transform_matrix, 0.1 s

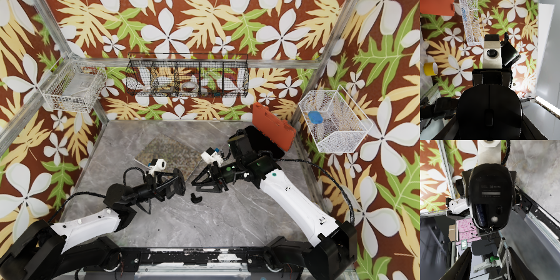R 170 -21 295, -25 93 -28, 5 -28 -96, 40. L 199 46 275, 24 -94 26, -4 26 97, 57. Camera -118 -57 882, 63 -1 -78, 0 -100 1
right matrix: 0.967 0.048 -0.250 0.170 0.253 -0.279 0.926 -0.021 -0.026 -0.959 -0.282 0.295; gripper: 0.040
left matrix: 0.971 -0.045 0.236 0.199 0.240 0.258 -0.936 0.046 -0.019 0.965 0.262 0.275; gripper: 0.057

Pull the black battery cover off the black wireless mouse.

right matrix: 0.967 0.081 -0.240 0.178 0.253 -0.279 0.926 -0.018 0.008 -0.957 -0.291 0.290; gripper: 0.036
left matrix: 0.971 -0.046 0.235 0.199 0.239 0.259 -0.936 0.046 -0.018 0.965 0.262 0.275; gripper: 0.030
